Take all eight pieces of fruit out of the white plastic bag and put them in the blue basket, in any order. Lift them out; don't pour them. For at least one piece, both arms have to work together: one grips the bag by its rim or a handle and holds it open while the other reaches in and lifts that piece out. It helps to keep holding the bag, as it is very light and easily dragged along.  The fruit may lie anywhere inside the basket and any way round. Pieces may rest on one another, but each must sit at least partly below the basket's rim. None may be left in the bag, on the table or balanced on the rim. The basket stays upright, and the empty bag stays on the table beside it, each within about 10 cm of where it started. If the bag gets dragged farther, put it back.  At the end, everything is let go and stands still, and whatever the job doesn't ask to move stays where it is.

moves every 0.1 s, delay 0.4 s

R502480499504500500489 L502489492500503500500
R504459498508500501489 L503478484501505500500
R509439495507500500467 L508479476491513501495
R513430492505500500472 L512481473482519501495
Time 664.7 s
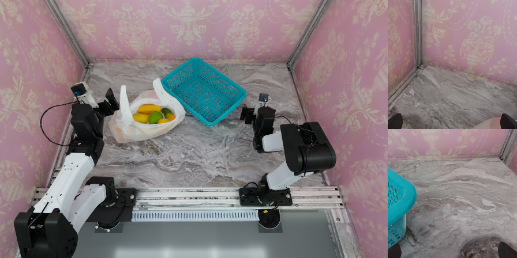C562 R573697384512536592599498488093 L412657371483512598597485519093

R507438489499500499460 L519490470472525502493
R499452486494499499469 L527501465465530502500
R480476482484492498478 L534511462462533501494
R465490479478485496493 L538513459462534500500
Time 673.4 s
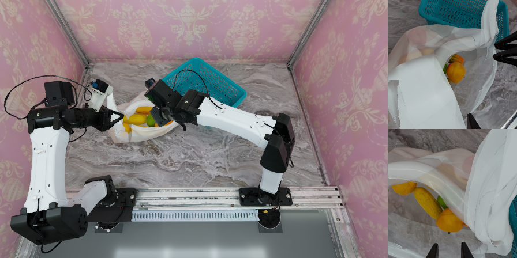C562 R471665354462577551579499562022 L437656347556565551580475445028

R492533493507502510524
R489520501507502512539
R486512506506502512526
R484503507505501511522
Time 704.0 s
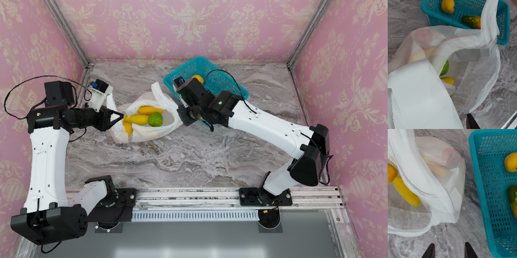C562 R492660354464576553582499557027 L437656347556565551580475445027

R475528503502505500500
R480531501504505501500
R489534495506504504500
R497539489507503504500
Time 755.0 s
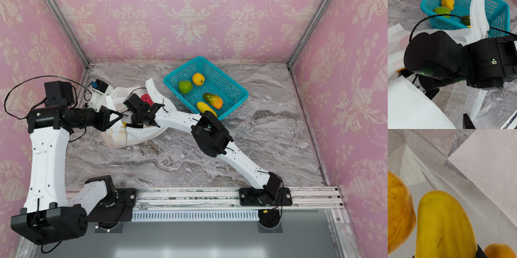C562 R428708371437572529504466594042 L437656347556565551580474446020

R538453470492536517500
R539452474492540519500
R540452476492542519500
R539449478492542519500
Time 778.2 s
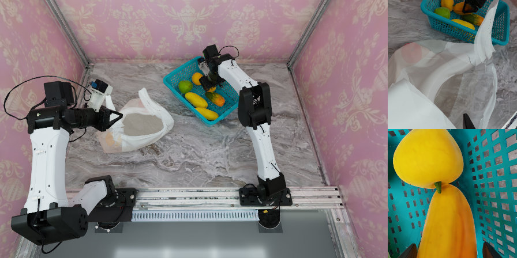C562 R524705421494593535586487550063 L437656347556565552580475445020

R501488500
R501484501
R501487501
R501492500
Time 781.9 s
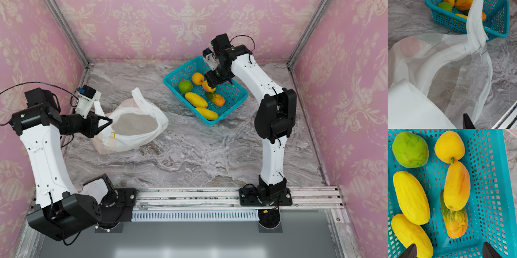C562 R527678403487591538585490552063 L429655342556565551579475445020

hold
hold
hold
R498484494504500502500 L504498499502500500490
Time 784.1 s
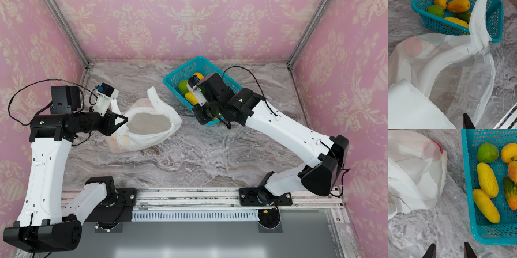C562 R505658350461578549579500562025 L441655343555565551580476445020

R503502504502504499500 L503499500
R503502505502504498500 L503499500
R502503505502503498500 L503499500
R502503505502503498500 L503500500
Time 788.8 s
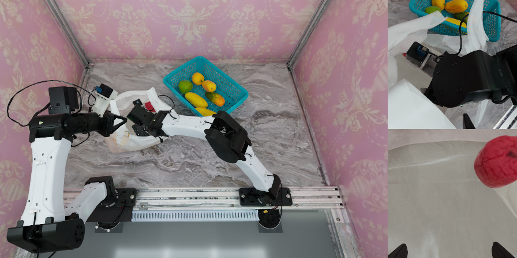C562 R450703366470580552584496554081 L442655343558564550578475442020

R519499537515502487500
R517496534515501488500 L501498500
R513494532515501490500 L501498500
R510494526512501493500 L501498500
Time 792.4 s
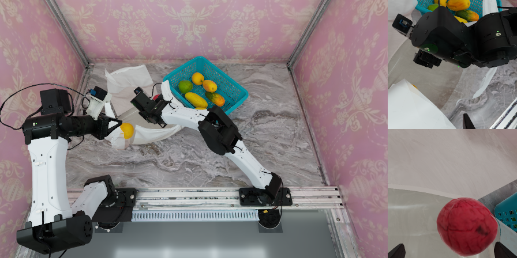C562 R459705391489567573577459549086 L438655340558564550578476442020

R504494501
R501491501
R499489501
R498490501
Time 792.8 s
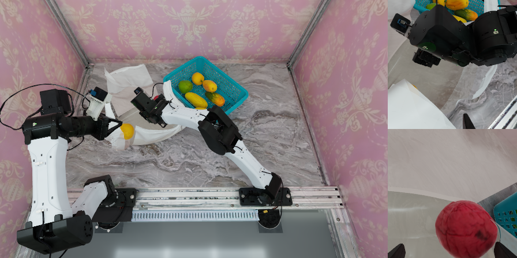C562 R460705391490567573577459549086 L438655340558564550577475442020

R499493500
R499498500
hold
R499502500
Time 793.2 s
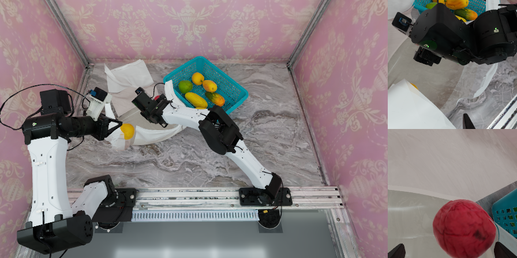C562 R461704391490567573577458548086 L438655340558564550577475442020

R499502500
hold
hold
hold
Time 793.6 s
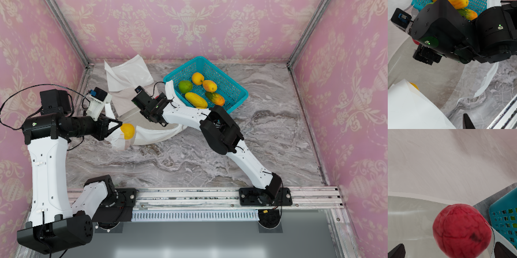C562 R460703391490567574577459548086 L438655340558564550577475442020

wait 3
R501502502501502500500
R503503504502505501500
R508507509504511502500
R511511514506516504500
R512519518506517504500
R512529520504517503500
R512534518502514501500
R511533516501511501500
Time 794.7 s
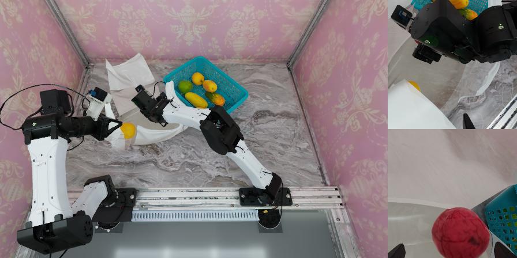C562 R461701393493564577581459541086 L438655340558564550577475442020

R510528510500508499500
R508525507500506499500
R508525505499505499495 L500502498
R509526504498504499495 L500502498
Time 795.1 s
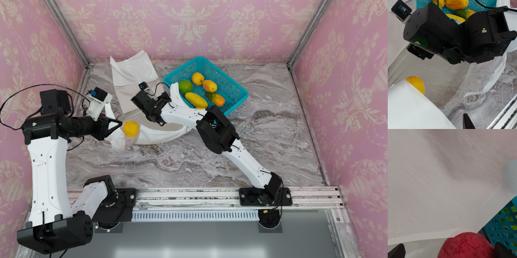C562 R463705399501559581587460528086 L438655340558564550577475442020

R508525503498503499490 L500502497
R507525502497503499490 L500502498
R507525502497503499490 L500502498
R506526501496502499490 L500501498
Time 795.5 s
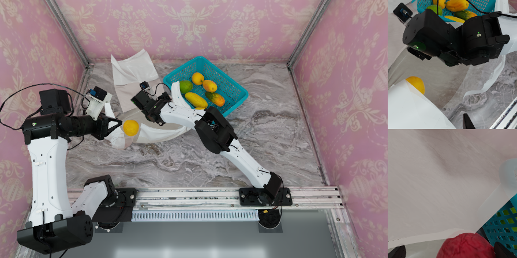C562 R463705400503557582588460525082 L438655340558564551577476441020

R505525501496502500490
R504524500496501500490
R503524497495499498490 L500502499
R502522494494498497490
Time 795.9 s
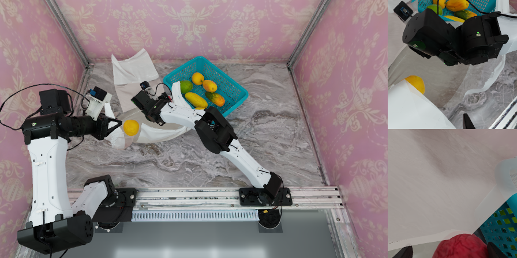C562 R464705401505556583588459522068 L438655340558564551577475442020

R500522490494497495490
R499522489493496495490
R499523489493496495490 L499502500
R499524488493495494490 L499502500
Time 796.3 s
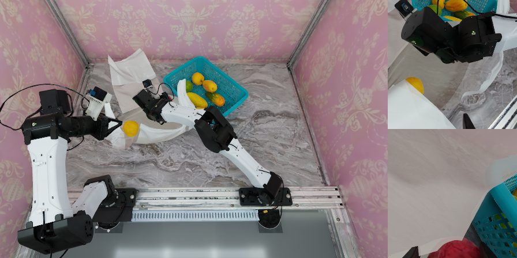C562 R465705403506554584591462517055 L438655340559563550577475441020

R499524488493495494491
R499524488493495494493
R499525487492495493500
R500525487492495493500
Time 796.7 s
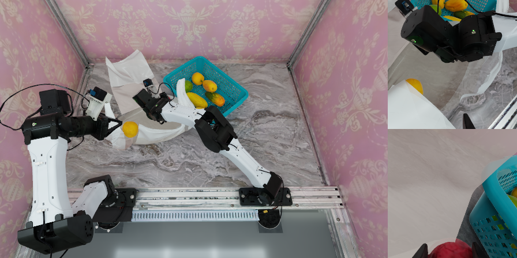C562 R465704404507554584592463516041 L438655340559563550577475441020

R500525487492495493500
R500525487492495493500
R500524487492495493500
R500525487492495493500
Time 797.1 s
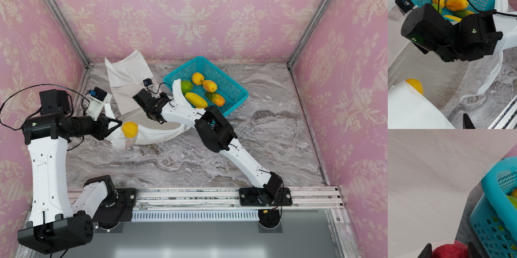C562 R465704404506553584592464516034 L438655340558564550578475442020

R500525487492495493500
R500525487492495493500
R500525487492495493500
R500525487492495493500
R500525487492495493500
R500525487492495493500
R500525487492495493500
R500525487492495493500
R500525487492495493500
R500525487492495493500
R500525487492495493500
R500500500500500500500
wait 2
R500502499
R500502499
R500502499
R500502499
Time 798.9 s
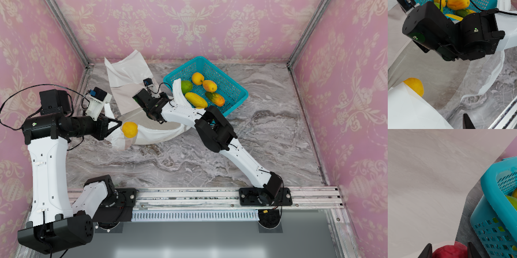C562 R465704404506553585593465515034 L438656340558564550578475442020

R500502499
R500502499
R499495496499499499505
R498489493499498499505
R498487485496498498518
R497485478494497496515
R498486471492497495523
R499486468491498494515
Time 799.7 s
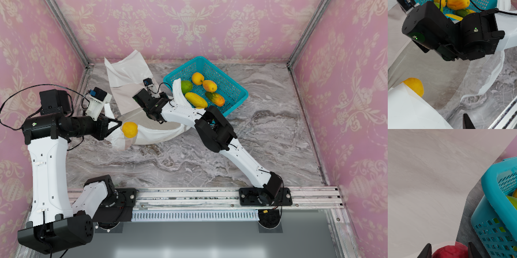C562 R464704404505553584593466516038 L438656340558565550578475442020

R499485469492498495517 L500498501
R498485470492498496512 L500498502
R497484475494498498511 L499498502
R498482481497499499500 L500498501
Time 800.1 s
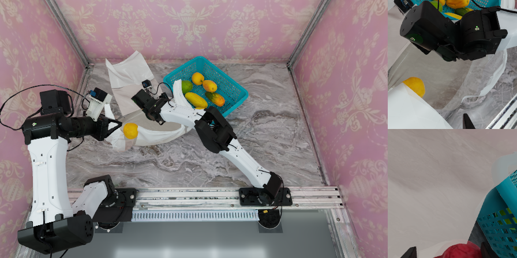C562 R464705400506559581590462521065 L438656339558565549578474443020

R496479486 L501497502
R494478489 L501497502
R493477490501500504500 L501498502
R492477490502500504500 L500498502
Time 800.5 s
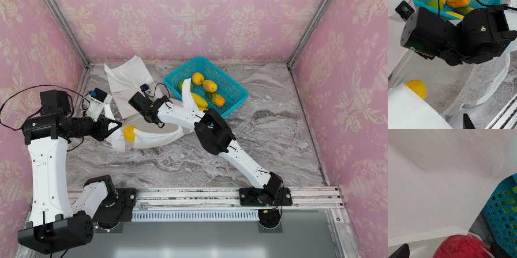C562 R465707394508565576587459526078 L438656339557565549578475443020

R492477491502500504500 L501498502
R492477491502499504500 L500498502
R492478492502499504500 L501498502
R493479494503499504500 L500498502
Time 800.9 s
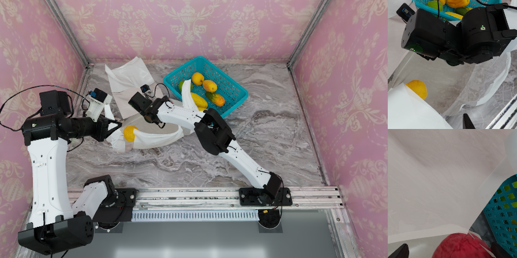C562 R466707394510566575587458526078 L438656339557565550578475442020

R495481498503500504500 L501498502
R498484503503501503500 L501498502
R502486508503502502500
R503487510504502502500
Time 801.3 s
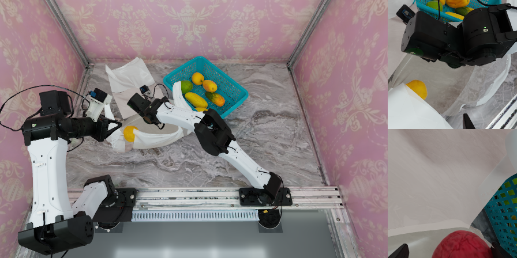C562 R464706391509567574587459527079 L438656339557565550578475442020

R502487509504501502500
R501488507504501502500
R501491507503501501500
R501497505
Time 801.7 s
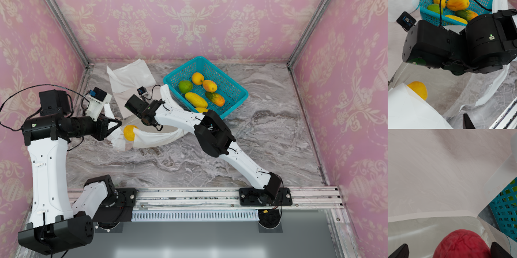C562 R462705389506567574587460529079 L438655340558564551578476442020

R502502503
R500502502
R499502501
R499503501
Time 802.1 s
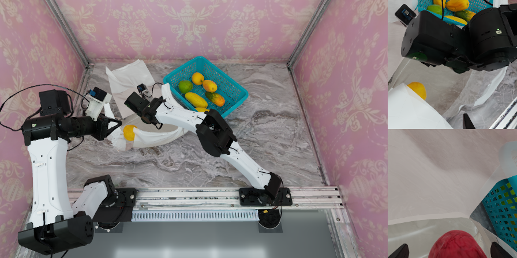C562 R462701390505566575588462527079 L438655340558564551578476442020

R500504500
R500506499
R500506499
R500506499
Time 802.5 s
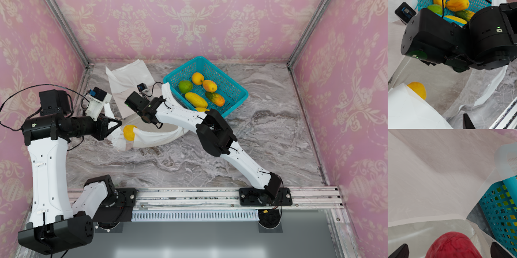C562 R463700390506565576588461527079 L438655340558564551578476442020

R500506499
R500506499
R500506499
R502508499499501499500
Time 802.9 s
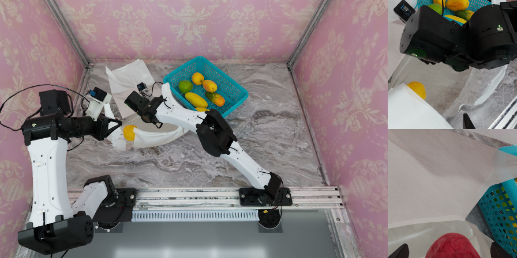C562 R462700391506565576588461526079 L438655340558564550578475442020

R504510498499503499500
R509516497497507499500
R513520496496510500500
R516523495496512499500
R518526493496512499500
R517523494497510499500
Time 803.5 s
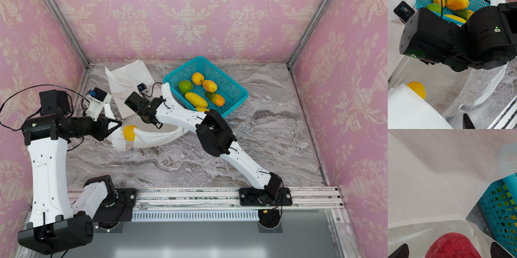C562 R463702391507565576589461525079 L438655339558564550578475442020

R515522493496509499500
R513522493495507498500
R512520494496505497500
R509511496497504498495
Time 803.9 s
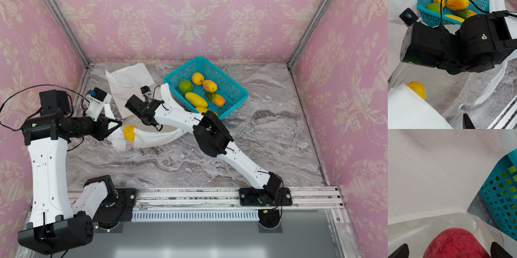C562 R465707390514566574591462517079 L438655339558564550578475442020

R508506497498503499495
R507506497498502498490
R507505497498501498490
R507505497498501498490
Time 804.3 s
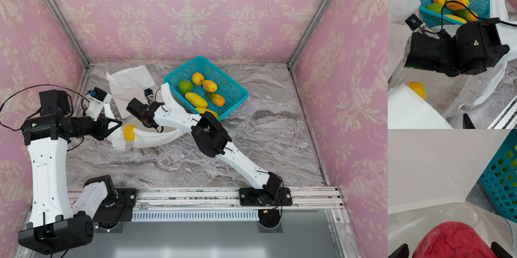C562 R467711389517567572592462513077 L438655339558564550578475442020

R507505497498501498490
R506505497498501498490
R506504498498501498490
R505504498498501498495
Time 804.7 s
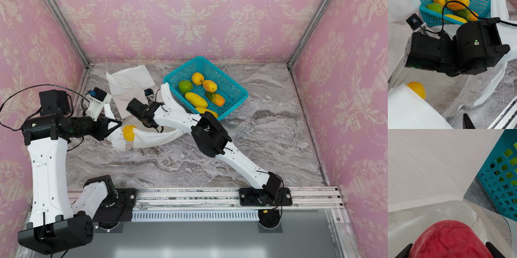C562 R467711389518568572592463513065 L438655339558564550578475442020

R505504498498500498495
R504503498498500498495
R503503498498500498505
R503503498
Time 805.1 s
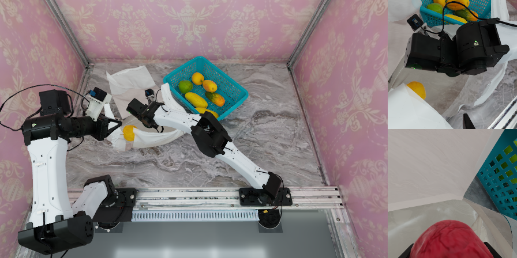C562 R468712389518568571592463512062 L438655339558564550578475442020

R502502499
R501502499
R501502499
R501502499
R499502500
R498502500
R498502500
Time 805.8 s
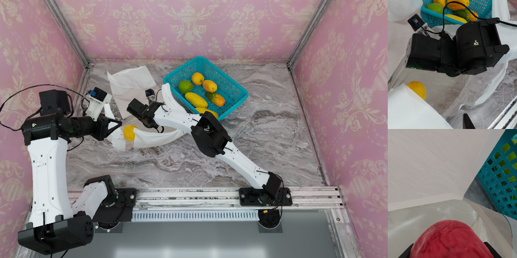C562 R469712389520568571591461512062 L438655339558564550578475442020

R498502500
R498502501
R498502500
R497496498
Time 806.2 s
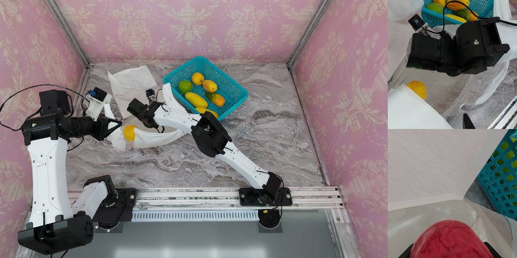C562 R469712388520568570591461512062 L438655339558564550578475442020

R497491496
R495475491500499502500
R493459486500499504500
R487451480500498509500
R482442476499497514500
R470444470498493522500
R463449466497491528500
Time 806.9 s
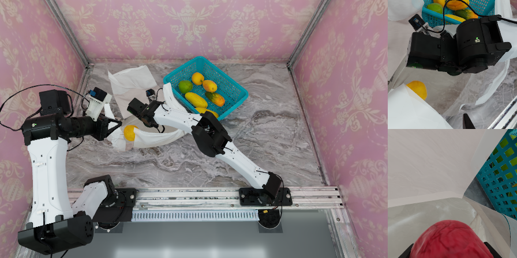C562 R470711387522570568590459513063 L438655339558564550578475442020

R458458466496489532500
R452463469496489535500
R457461465499489532500
R464454460502489529500
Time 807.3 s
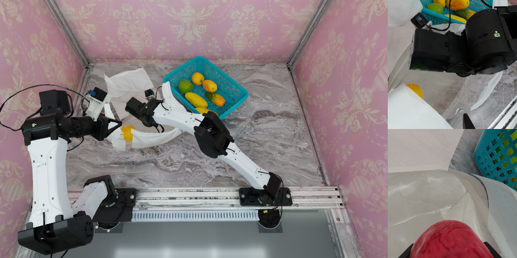C562 R468706378513578562592468521063 L438655339558564550578475442020

R477443452506489524500
R485434449510490521500
R492431448512491519500
R497433449513491517500
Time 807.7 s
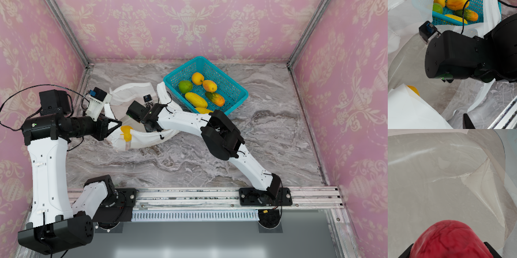C562 R464706368495584554594486530063 L438655339558564550578475442020

R501435454513492515500
R505435458513493513500
R505428466511497511500
R506422472509499509500
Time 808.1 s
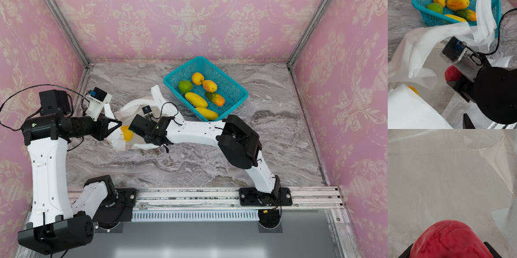C562 R464698349481583552590494542063 L438655339558564550578475442020

R511411481508502508500
R515400488507503509500
R532407498506503509500
R548420505505503507500
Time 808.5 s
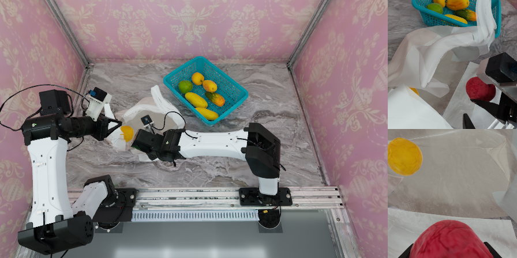C562 R467684332472579555586495551063 L438655339558564550578475442020

R568447516503503504500
R577467524502502502500
R573488535501500500500
R559496540500497499500
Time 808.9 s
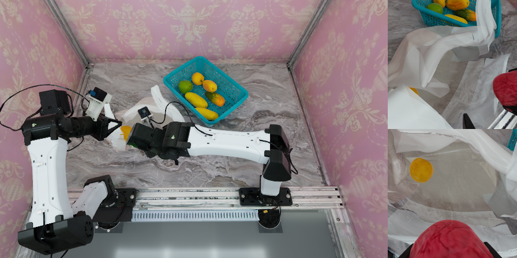C562 R472661329469577556586498551063 L438655339558564550578475442020

R537500550502493500500
R522501558503490501500
R509501567506487503500
R500501575507486503500
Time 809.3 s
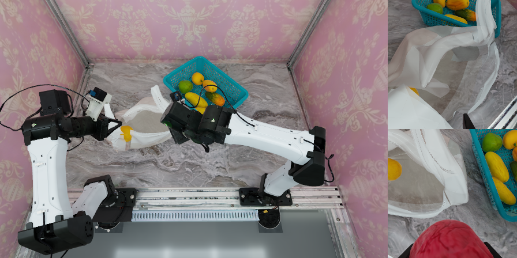C562 R499659341477580555589495544063 L438655339558564550578475442020

R495505580508485502500
R492503582509485502500
R491494585512485504500
R492489587513485504500
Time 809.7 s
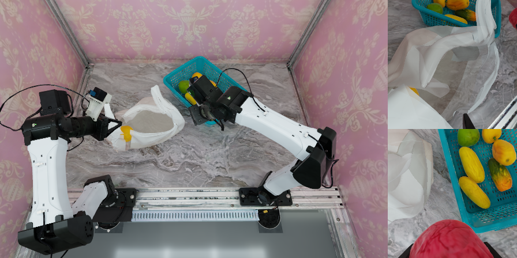C562 R511666361481585550589493546063 L438655339558564550578475442020

R492491586513486503500
R492496583513487501500
R488505571512488500500
R484510562511489500500
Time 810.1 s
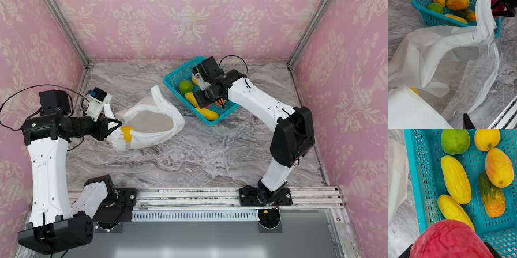C562 R515677386481587545585491553063 L438655339558564550578475442020

R479516552511490500500
R476520548512491500500
R476519541512492501500
R477517537512493501500
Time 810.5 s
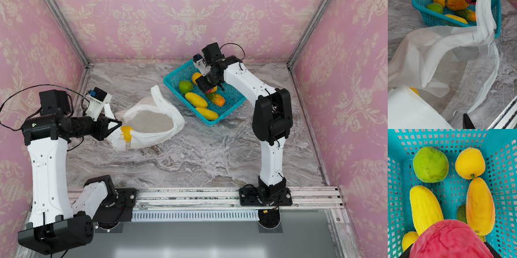C562 R516687408480588543580489559063 L438655339558564550578475442020

R480507531512495503500
R481498527513496504500
R483490523513497504500
R485490520512497504500
